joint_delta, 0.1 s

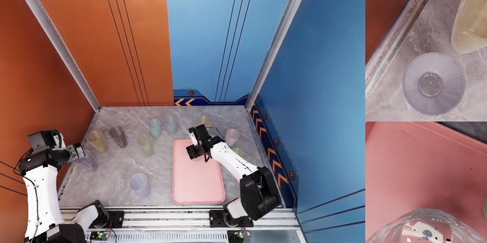R joints 26 83 58 -37 0 0, 313 -155 108, 42 20 -89, 43 -90 0, 82. L joints 29 58 65 -62 0 1, 223 432 232, 52 29 -81, 48 -87 0, 94. Camera -127 -87 880, 64 1 -77, -1 -100 -1

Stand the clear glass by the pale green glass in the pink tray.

R502521482545503506484 L481474404591486479500
